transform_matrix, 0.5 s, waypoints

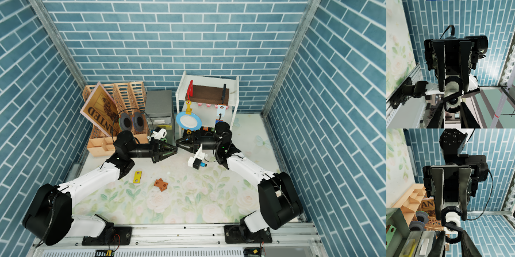R 287 -10 296, 1 100 -1, 0 1 100, 21. L 254 8 295, 0 -100 1, 1 1 100, 21. Camera -128 -60 894, 64 -1 -77, -1 -100 1
right matrix: -1.000 0.004 0.006 0.287 0.006 0.013 1.000 -0.010 0.004 1.000 -0.013 0.296; gripper: 0.021
left matrix: 1.000 0.008 0.001 0.254 0.001 0.006 -1.000 0.008 -0.008 1.000 0.006 0.295; gripper: 0.021

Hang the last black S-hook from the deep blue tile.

right matrix: -1.000 -0.001 0.019 0.287 0.019 0.006 1.000 -0.010 -0.001 1.000 -0.006 0.296; gripper: 0.016
left matrix: 1.000 0.011 0.004 0.254 0.004 -0.002 -1.000 0.008 -0.011 1.000 -0.002 0.294; gripper: 0.038
